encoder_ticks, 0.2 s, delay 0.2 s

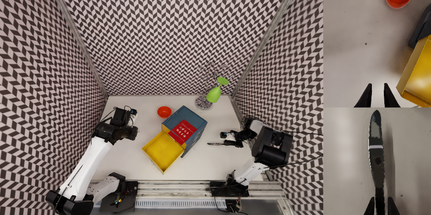R joints -26 100 59 -58 -23 -115, 257 -358 48, 3 42 -91, 100 -7 0, 14. L joints -19 61 67 -65 -1 0, 245 226 238, 49 -16 -86, -31 -95 0, 15. Camera -113 55 889, 63 2 -78, 1 -100 -2
1750,3190,2724,1382,1781,744,14,1830,2743,2814,1311,2039,2046,15

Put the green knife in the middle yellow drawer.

1751,3181,2730,1376,1781,746,0,1830,2743,2814,1311,2039,2046,15
